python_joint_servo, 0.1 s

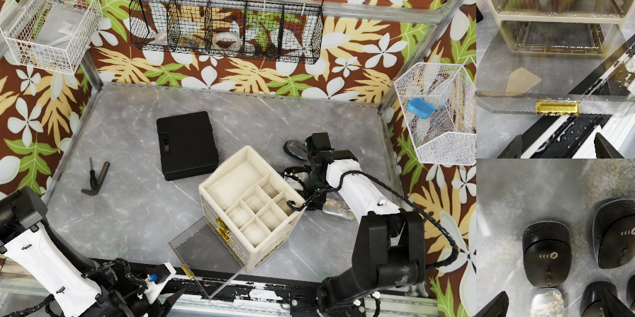R joints 11 91 63 -53 1 -74, 299 -247 76, 14 0 -99, 99 -10 14, 79. L joints -131 62 21 -44 -58 -86, 16 107 73, 60 -59 -54, -69 -73 4, 66. Camera -91 -46 887, 52 2 -86, 9 -100 3
right.servo_j([0.185, 1.593, 1.095, -0.925, 0.026, -1.296])
right.gripper.move(0.079)
left.servo_j([-2.286, 1.079, 0.368, -0.765, -1.015, -1.505])
left.gripper.move(0.066)

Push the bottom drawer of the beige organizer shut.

right.servo_j([0.186, 1.563, 1.150, -1.001, 0.019, -1.294])
right.gripper.move(0.080)
left.servo_j([-2.298, 1.084, 0.336, -0.736, -1.053, -1.471])
